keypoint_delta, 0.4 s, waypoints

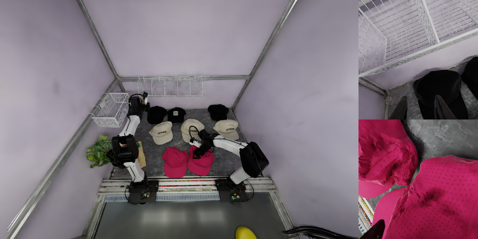R 137 822 308, -45 88 -17, 59 43 68, 82. L -278 598 673, 8 35 93, 93 31 -19, 31. Camera 872, 0 77 63, 100 0 0

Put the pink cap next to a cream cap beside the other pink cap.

R506429507494503509498499521 L500500500504502499496499501
